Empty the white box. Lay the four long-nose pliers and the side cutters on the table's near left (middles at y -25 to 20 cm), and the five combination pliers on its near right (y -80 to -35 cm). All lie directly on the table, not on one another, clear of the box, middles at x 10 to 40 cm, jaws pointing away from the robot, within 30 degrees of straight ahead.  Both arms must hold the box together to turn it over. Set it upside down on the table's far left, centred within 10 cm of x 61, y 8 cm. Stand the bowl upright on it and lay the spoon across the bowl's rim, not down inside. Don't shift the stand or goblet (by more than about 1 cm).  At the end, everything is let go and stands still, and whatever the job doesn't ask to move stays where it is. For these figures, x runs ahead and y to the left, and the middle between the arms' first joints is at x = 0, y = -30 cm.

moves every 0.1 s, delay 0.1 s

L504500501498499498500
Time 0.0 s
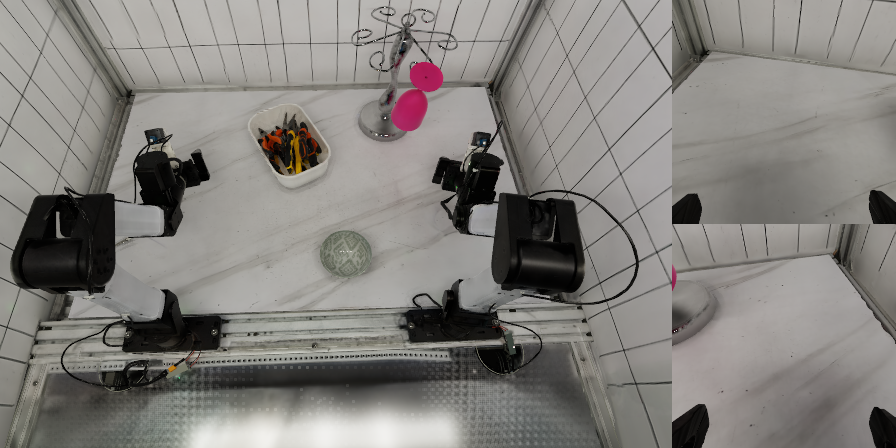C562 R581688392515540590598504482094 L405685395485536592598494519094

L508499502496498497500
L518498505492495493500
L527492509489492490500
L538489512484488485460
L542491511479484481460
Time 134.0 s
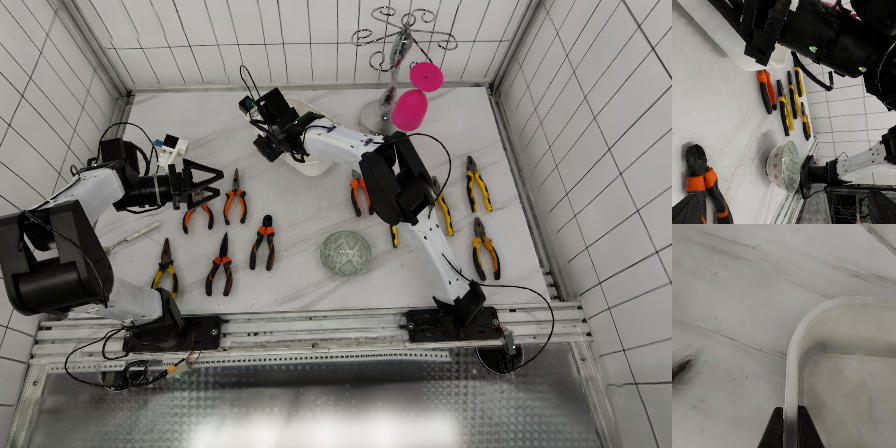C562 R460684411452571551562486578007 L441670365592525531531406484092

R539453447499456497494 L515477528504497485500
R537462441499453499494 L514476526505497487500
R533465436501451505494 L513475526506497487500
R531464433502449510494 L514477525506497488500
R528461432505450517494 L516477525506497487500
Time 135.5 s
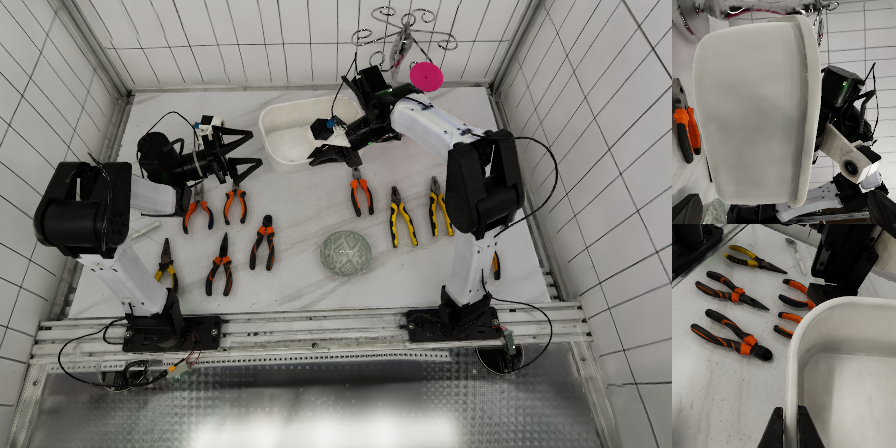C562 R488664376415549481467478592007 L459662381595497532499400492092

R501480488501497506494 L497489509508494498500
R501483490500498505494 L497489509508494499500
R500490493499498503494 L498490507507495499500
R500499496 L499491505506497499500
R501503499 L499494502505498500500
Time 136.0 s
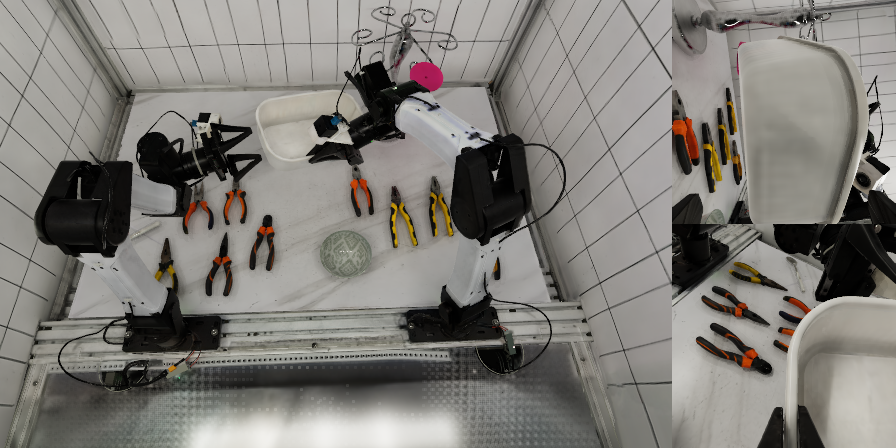C562 R488658373413545479465474590007 L458660383593495536498401489092

R500504500 L500497500
R500503501
R500503502
R500503502
R500503502
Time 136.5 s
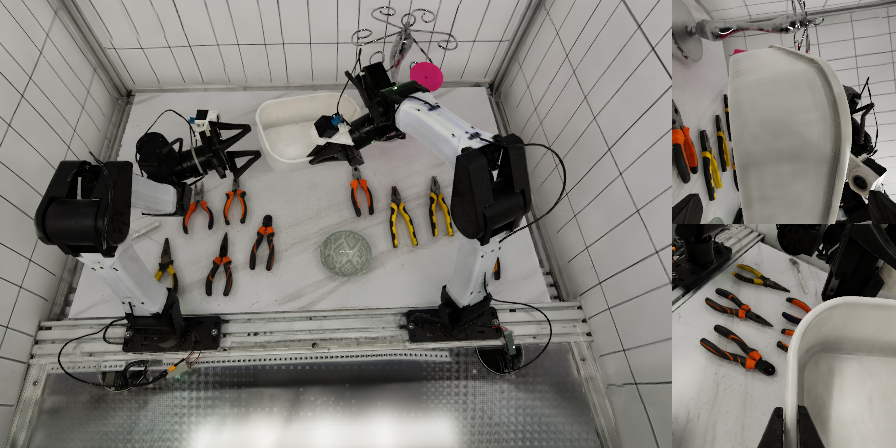C562 R488658372413544479465475590007 L458659384593493537499401486092

R500503502
R500503502
R499503502
R499503502
R499502502
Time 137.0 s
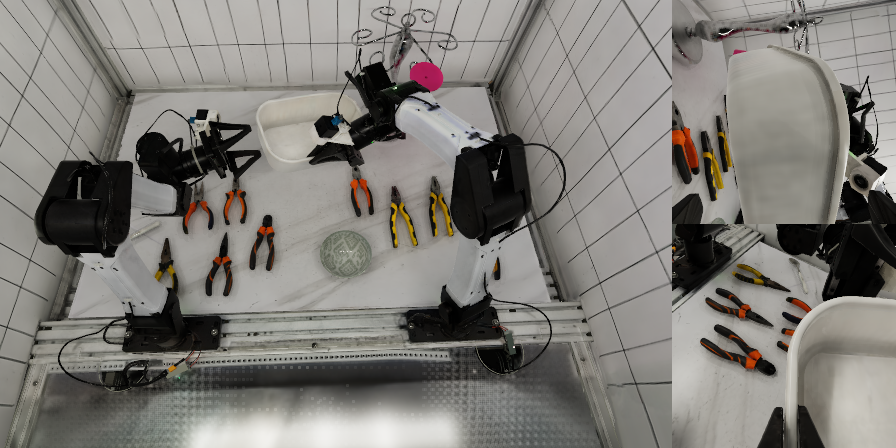C562 R488658373413545478465476591007 L458659384593493537499401485092

hold
hold
hold
hold
hold
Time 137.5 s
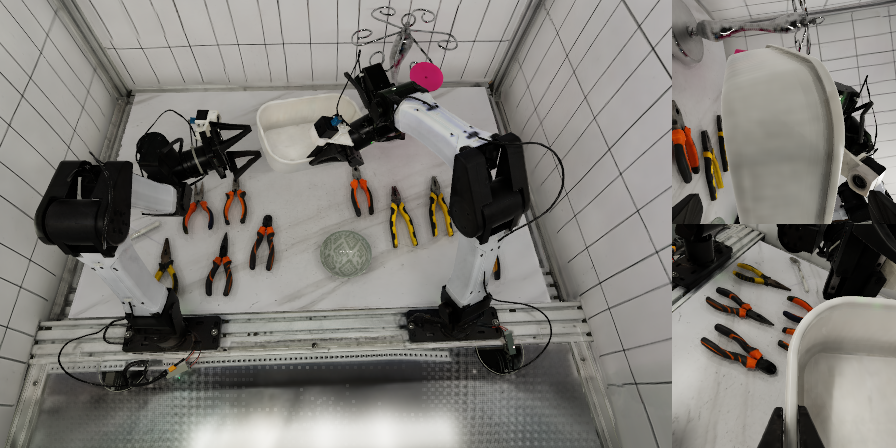C562 R488659373413545478465476591007 L458659384593494537499401485092

L503499499
L506498500500500501500
L513497502499499501500
L517497506500498502500
L518497510500497501500
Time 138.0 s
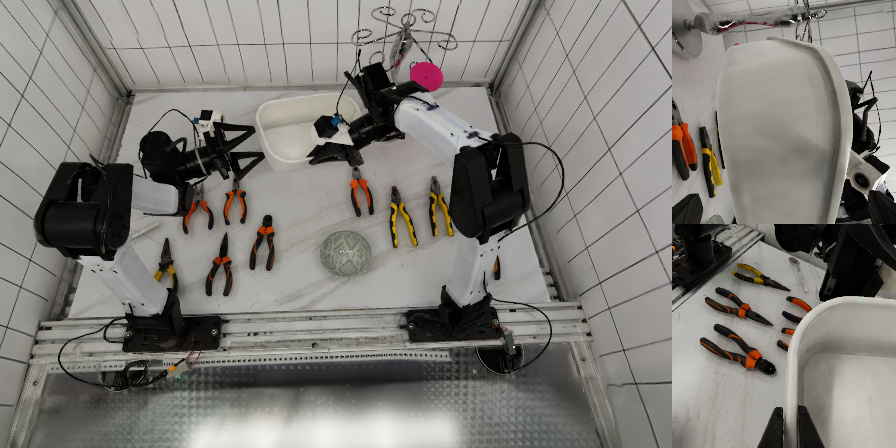C562 R488658373413545478465476591007 L461659383593495535499401486092

L516497514500496501500
L510496515501496500500
L506497513501496500500
L502498511501496500460
L500499510501497500460
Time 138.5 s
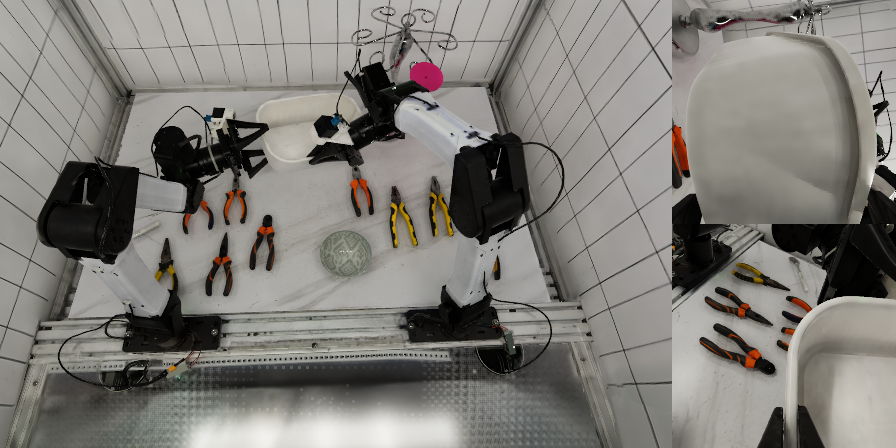C562 R488658373413545479465476590007 L467659384593496536501401487083

L500498508501498500460
L500498508501498500460
L500498508501498500460
L500498507
R501502499 L499499506
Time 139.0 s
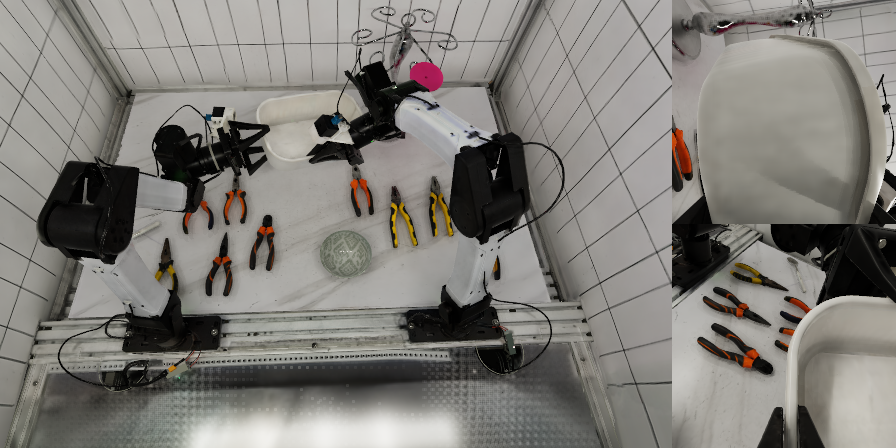C562 R488658374413544479466475590007 L467658385593496537501401487075

R501502498 L499500505
R501502498 L499500504
R501502498 L499500504
R501502497 L498500503
R500502497 L498500503
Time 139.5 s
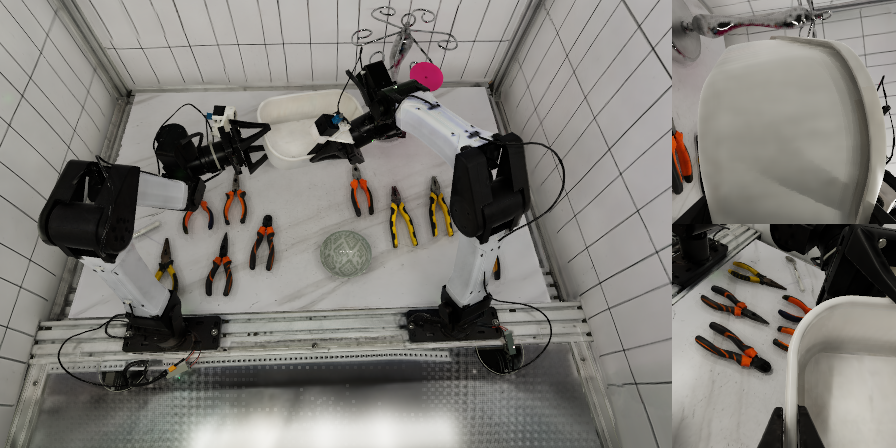C562 R488658374413545480466474590007 L467658386593496537501401486075

R500501497 L498499502
R500501497
R500501497
R500501497
R500501497
R500501497
R500501497
R500501498
R500501498
R500501498
R500501498
R500501498
R500501498
R500501498
R500501498
R500500498
R500501498
R500500498
R499498499504500501494 L499494500505500501490
R498496500509499502494 L498488500510499502490
R496492503520498505494 L496475499521498504490
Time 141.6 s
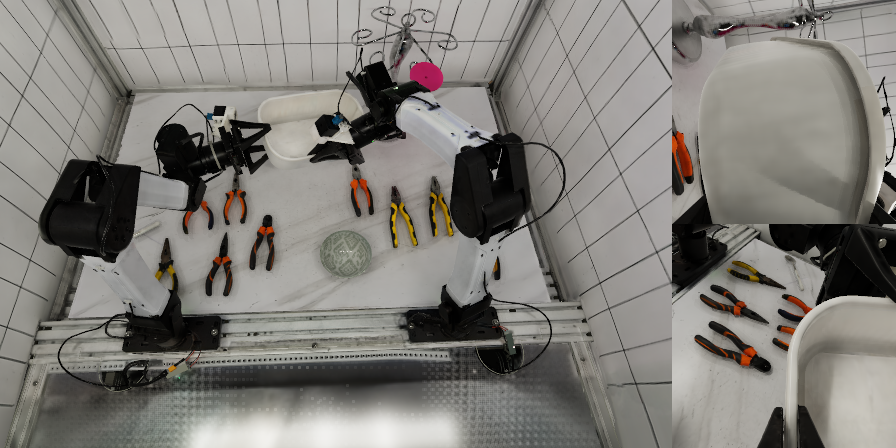C562 R488659374413545481466473590007 L467659386593496537502401486075

R494486506530496507494 L493463498531497506490
R491478512543495510494 L491446496544495510490
R488472517553493513494 L489434495554494513490
R484469525560492516494 L489428493561493516490
R482467530564492518494 L490426490565493518490
